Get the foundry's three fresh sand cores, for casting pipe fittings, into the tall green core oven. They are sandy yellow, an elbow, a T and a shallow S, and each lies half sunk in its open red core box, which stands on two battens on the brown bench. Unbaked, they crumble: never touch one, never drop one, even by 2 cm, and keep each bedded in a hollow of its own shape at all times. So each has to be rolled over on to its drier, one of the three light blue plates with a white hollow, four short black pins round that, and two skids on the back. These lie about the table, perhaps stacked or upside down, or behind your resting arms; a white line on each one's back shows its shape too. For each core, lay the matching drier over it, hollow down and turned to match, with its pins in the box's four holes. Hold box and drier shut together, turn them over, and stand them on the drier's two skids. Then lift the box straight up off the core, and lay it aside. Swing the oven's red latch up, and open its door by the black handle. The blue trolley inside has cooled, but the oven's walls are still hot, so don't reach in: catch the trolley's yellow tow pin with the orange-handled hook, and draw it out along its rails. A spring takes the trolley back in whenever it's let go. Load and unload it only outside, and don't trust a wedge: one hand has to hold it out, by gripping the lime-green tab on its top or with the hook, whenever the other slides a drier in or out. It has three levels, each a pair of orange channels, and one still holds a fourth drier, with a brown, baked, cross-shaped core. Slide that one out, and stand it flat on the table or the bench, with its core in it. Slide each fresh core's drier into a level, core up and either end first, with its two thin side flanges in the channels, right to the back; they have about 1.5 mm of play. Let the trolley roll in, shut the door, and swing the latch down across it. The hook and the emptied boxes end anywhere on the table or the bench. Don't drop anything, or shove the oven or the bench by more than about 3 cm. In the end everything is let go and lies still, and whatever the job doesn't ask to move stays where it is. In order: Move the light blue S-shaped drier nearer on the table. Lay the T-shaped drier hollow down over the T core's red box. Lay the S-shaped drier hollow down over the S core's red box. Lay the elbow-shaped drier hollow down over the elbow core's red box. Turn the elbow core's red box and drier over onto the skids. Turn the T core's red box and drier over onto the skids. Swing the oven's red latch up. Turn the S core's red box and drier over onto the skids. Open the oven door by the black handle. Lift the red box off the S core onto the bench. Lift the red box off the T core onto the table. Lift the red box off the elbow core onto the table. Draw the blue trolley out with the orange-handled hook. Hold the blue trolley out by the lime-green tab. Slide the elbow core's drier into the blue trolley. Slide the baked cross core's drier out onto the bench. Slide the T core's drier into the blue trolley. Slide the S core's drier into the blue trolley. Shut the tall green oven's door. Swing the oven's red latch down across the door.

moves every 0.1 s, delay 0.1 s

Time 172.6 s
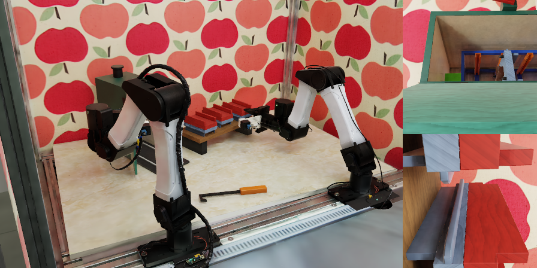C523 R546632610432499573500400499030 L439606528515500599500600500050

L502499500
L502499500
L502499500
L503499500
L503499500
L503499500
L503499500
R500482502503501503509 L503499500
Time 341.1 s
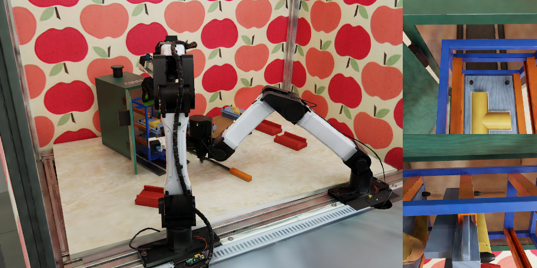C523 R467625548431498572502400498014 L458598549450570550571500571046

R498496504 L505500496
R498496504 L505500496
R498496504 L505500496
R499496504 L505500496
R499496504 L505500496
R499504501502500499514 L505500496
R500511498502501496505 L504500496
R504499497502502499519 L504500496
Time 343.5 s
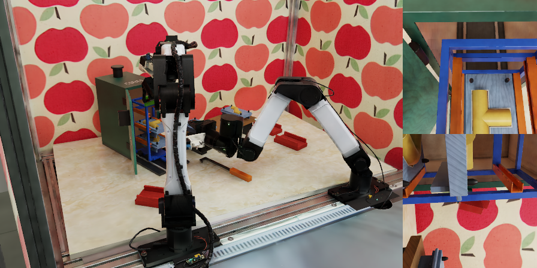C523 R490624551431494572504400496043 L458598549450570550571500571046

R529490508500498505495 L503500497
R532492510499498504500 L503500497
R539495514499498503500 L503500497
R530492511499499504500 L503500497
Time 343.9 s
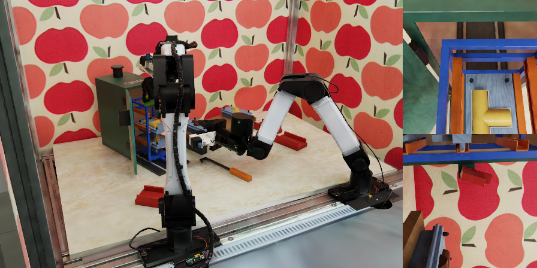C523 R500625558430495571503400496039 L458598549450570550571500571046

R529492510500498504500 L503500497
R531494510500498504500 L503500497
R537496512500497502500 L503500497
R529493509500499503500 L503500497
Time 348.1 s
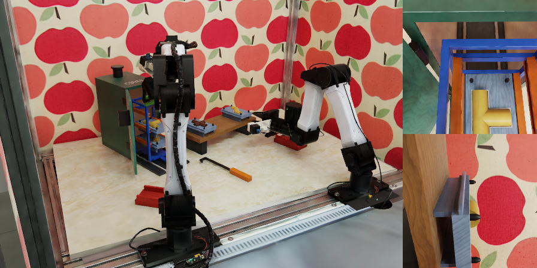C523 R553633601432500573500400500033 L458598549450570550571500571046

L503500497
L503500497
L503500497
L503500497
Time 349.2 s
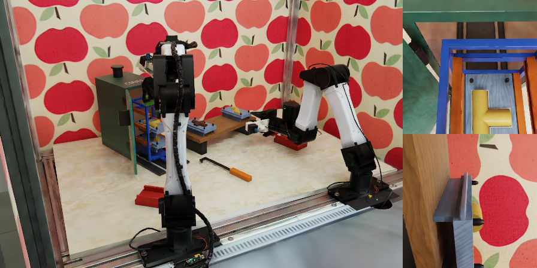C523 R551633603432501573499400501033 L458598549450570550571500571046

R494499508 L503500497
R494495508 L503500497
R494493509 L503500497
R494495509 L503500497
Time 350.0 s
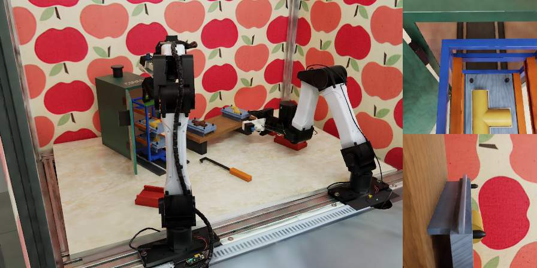C523 R549633606433500574500400500033 L458598549450570550571500571046

R498497504 L503500497
R498498504 L503500497
R499499502 L503500497
L503500497
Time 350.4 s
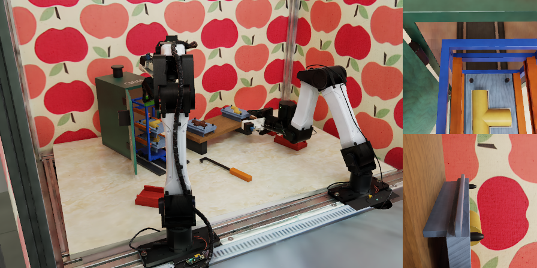C523 R549633607433500574500400500033 L458598549450570550571500571046

L503500497
L503500497
R499501501 L503499497
R498502503 L503500497
R497502504 L503499497
R496501505 L503500497
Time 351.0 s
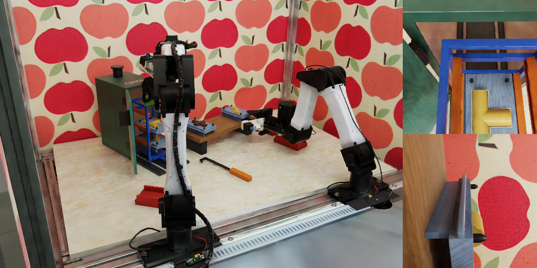C523 R548634607433500574500400500033 L458598549450570550571500571046

R496500505 L503500497
R494500505 L503499497
R494499505 L503500497
R493498505 L503500497
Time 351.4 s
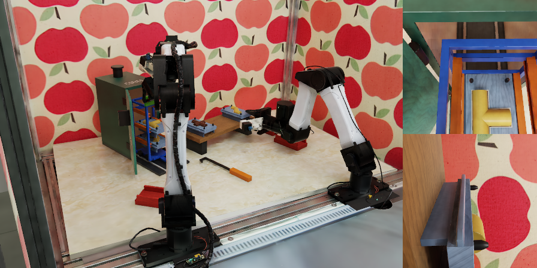C523 R547633609433499574500400499033 L458598549450570550571500571046

R494497505 L503500497
R496499504 L503500497
R498500502 L503500497
L503500497
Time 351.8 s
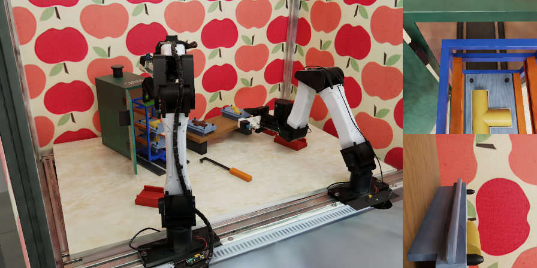C523 R545632611433499574501400499033 L458598549450570550571500571046

L503500497
L503500497
L503500497
L503500497
L503500497
R500497499502500500489 L503500497
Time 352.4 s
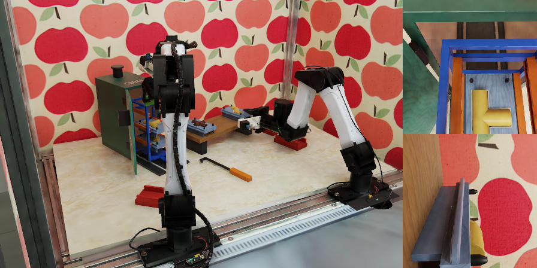C523 R545633611433500574500400500033 L458598549450570550571500571046

R500495499504500501489 L503500497
R500496499503500501487 L503500497
R500497499503500501492 L503500497
R500495500504500501492 L503500497
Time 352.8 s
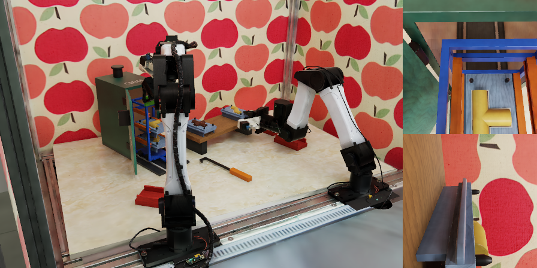C523 R545634611433500574500400500019 L458598549450570550571500571046

R500494500504500501495 L503500497
R501496498503500501494 L503500497
R502499497502500501494 L503500497
R502493497502500501493 L503500497
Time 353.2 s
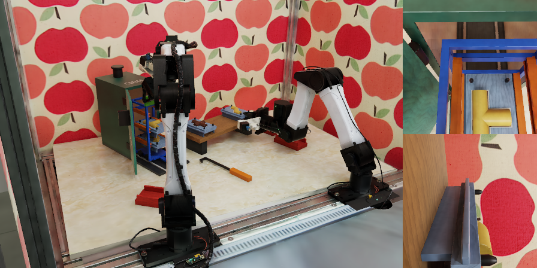C523 R545634611433500574499400500014 L458598549450570550571500571046

R501487497 L503500497
R502484497 L503500497
R502482497 L503500497
R501476497501500500490 L503500497
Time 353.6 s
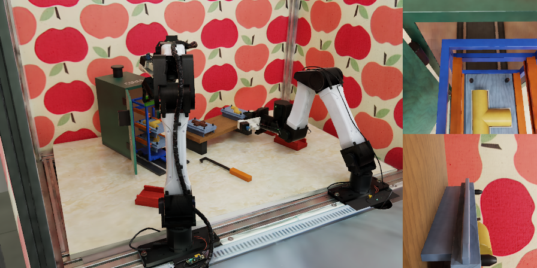C523 R545634611433501574499400500014 L458598549450570550571500571046

R501471496 L503500497
R502457493503500501490 L503500497
R503444490506500503490 L503500497
R503439476507501504490 L503500497
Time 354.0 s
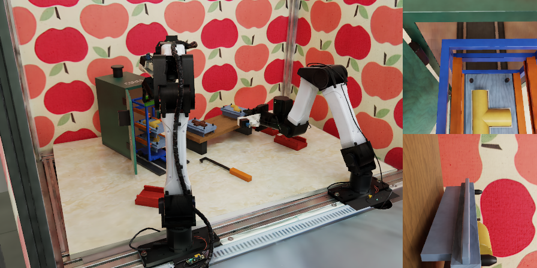C523 R545630610433504574498400503014 L458598549450570550571500571046

R503439464508501505490 L503500497
R502452456506501504490 L503500497
R501461455504501503490 L503500497
R503471467503503503490 L503500497
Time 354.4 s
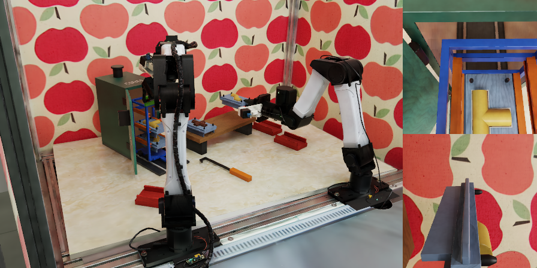C523 R544616599432500573500400499014 L458598549450570550571500571046

R502474468503503503490 L503500497
R500475467503504503490 L503500497
R500476470503504503490 L503500497
R497474467504503504490 L503500497
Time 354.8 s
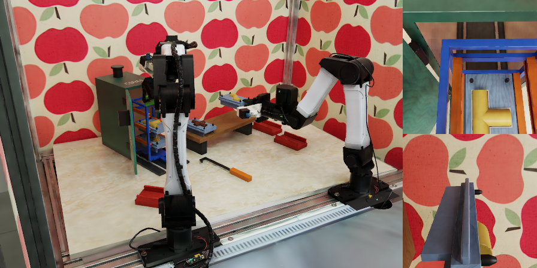C523 R541613588432501573499400500014 L458598549450570550571500571046

R496474467504504504490 L503500497
R498478470503504504490 L503500497
R496478468503503504490 L503500497
R496478469503504504490 L503500497
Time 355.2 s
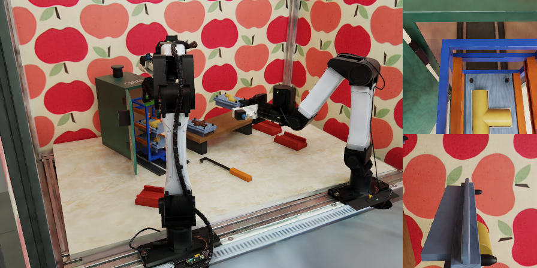C523 R536610577432501573499400500014 L458598549450570550571500571046

R498480473503504504490 L503500497
R494476471503503505490 L503500497
R493473472503504506490 L503500497
R492471474503504507490 L503500497
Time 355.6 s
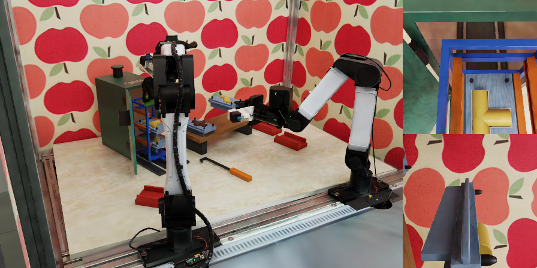C523 R531608566432501573499400500014 L458598549450570550571500571046

R489473472502503507490 L503500497
R487475473502504506490 L503500497
R488478476502504506490 L503500497
R487480474501504506490 L503500497
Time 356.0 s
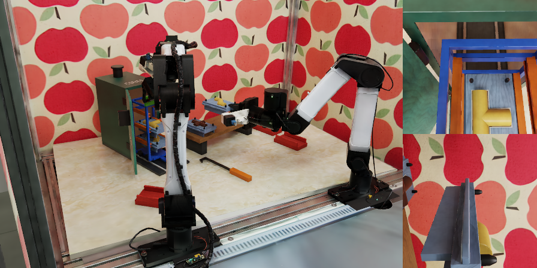C523 R525606555431501572498400500014 L458598549450570550571500571046

R486483473501504505490 L503500497
R486485475501504504490 L503500497
R484485474500503504490 L503500497
R483486474500503505490 L503500497
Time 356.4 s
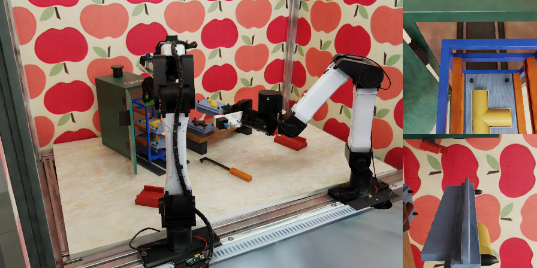C523 R518605544431500572499400499014 L458598549450570550571500571046

R485487477500503505490 L503500497
R482490475500502505490 L503500497
R480491476500502505490 L503500497
R479490478500502505490 L503500497
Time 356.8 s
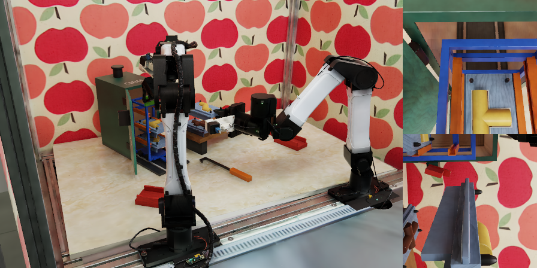C523 R511605535431500572499400499014 L458598549450570550571500571046

R477494478500502504490 L503500497
R476498480500502503490 L503500497
R482498487500502503490 L503500497
R483501490500501502490 L503500497
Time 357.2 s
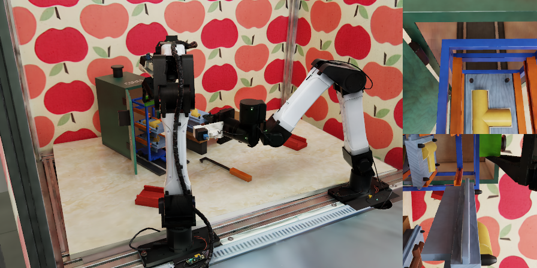C523 R502607526430500572499400499014 L458598549450570550571500571046

R485500493 L503500497
R483500493500501502490 L503500497
R488497494 L503500497
R490496498 L503500497
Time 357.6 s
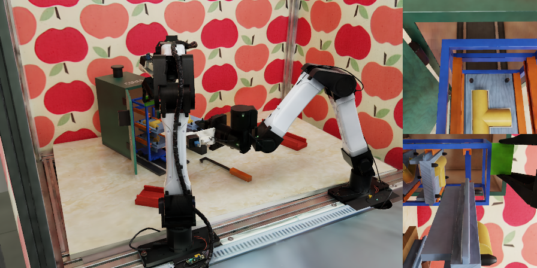C523 R496610524431501572498400499014 L458598549450570550571500571046

R490494502 L503500497
R489494504500500503490 L503500497
R490495504 L503500497
R492495505 L503500497
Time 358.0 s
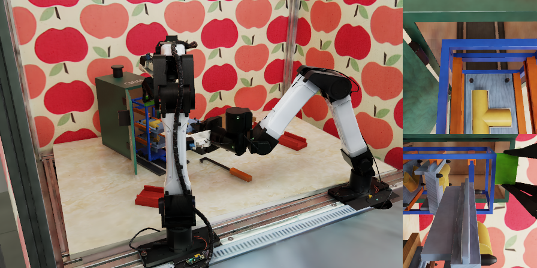C523 R493612523431501572497400499014 L458598549450570550571500571046

R492494506500500503490 L503500497
R492493509500500503490 L503500497
R493493509500500503490 L503500497
R494492507500500503490 L503500497
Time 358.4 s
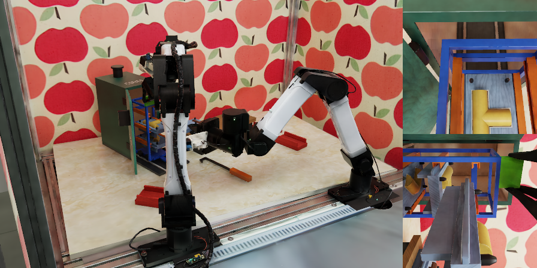C523 R492613524431502573497400499014 L458598549450570550571500571046

R496491504500499503490 L503500497
R497491502500499503490 L503500497
R497491502500499503490 L503500497
R497491502500499504490 L503500497
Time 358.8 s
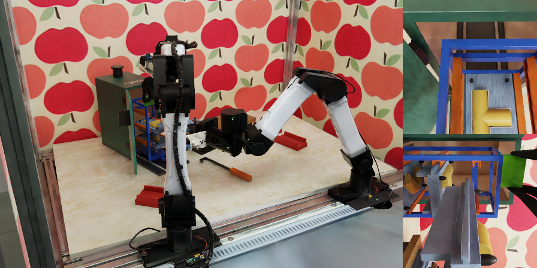C523 R491613525432502573497400499014 L458598549450570550571500571046

R498491502500499503490 L503500497
R499493502 L503500497
R499494501 L503500497
R499494500 L503500497
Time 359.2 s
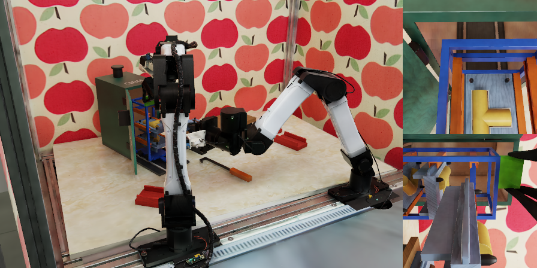C523 R490612525431501573497400499014 L458598549450570550571500571046

R500495499 L503500497
R500496500 L503500497
R501497500 L503500497
R501498500 L503500497
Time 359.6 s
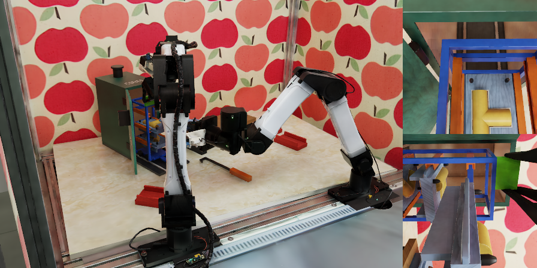C523 R490611525431500573498400499014 L458598549450570550571500571046

L503500497
L503500497
L503500497
L503500497
R497500503 L503500497
R494500505500499500490 L503500497
R492500507 L504500497
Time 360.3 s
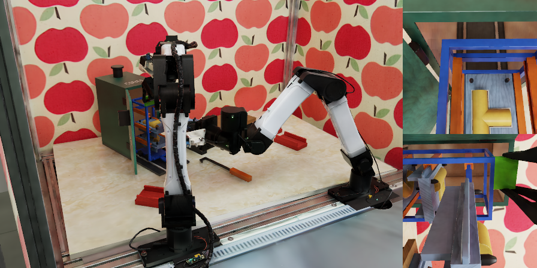C523 R490611525431500572500400499014 L458598549450570550571500571046

R493502505 L503500497
R493505504 L503500497
R493508504 L503500497
R492509505499499498490 L503500497
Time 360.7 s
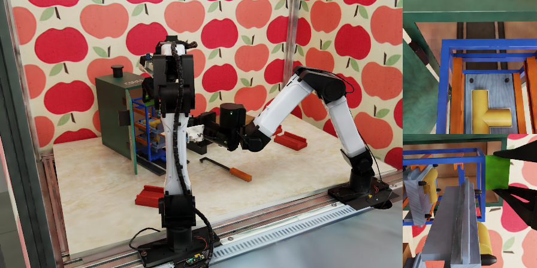C523 R489608527431498572502400499014 L458598549450570550571500571046

R492509507 L503500497
R493510504499499497490 L503500497
R495512501499499496490 L503500497
R496513499499499496490 L503500497
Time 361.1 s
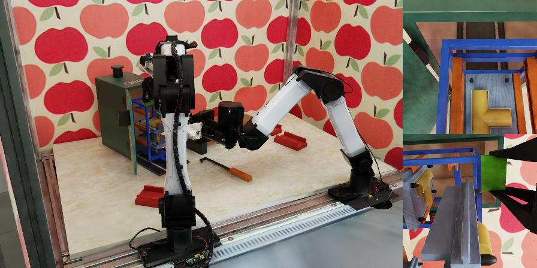C523 R487607529431497572503400499014 L458598549450570550571500571046

R496513499499499496490 L503500497
R496513499499499496490 L503500497
R496513499499499497490 L503500497
R497511500499499497490 L503500497
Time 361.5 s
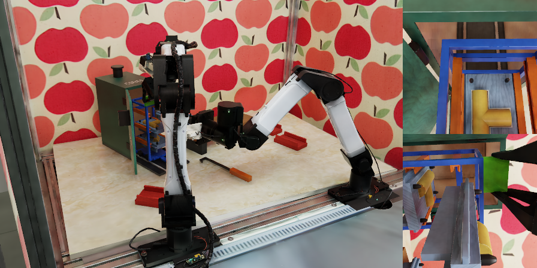C523 R487608529431498572502400499014 L458598549450570550571500571046

R498508500 L503500497
R499503500 L503500497
L503500497
L503500497
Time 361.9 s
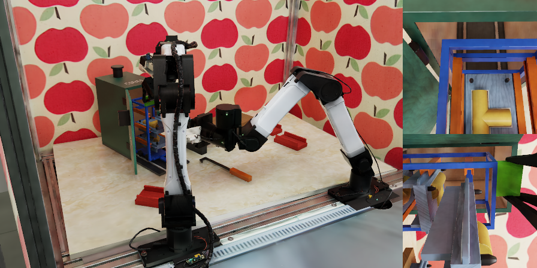C523 R486611529430501571499400500014 L458598549450570550571500571046

L503500497
L503500497
L503500497
R498500503 L503500497
R496500504 L503500497
R495500505 L503500497
R495500506 L503500497
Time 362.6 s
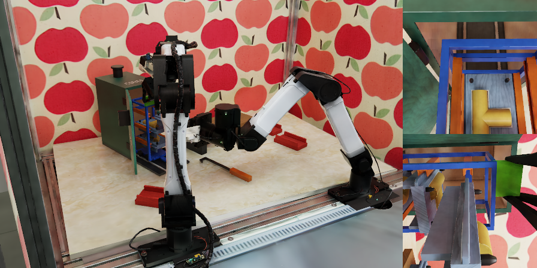C523 R486611530430500572500400500014 L458598549450570550571500571046

R495499505 L503500497
R495499505 L503500497
R496500502 L503500497
R498501500 L503500497
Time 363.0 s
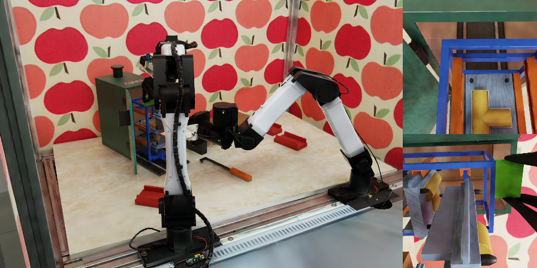C523 R484610532431500572501400500014 L458598549450570550571500571046

R499502499 L503500497
R500502499 L503500497
R500502499 L503500497
R500502499 L503500497
L503500497
L503500497
L503500497
L503500497
R499502500500501499490 L503500497
R497503501 L503500497
R496503502 L503500497
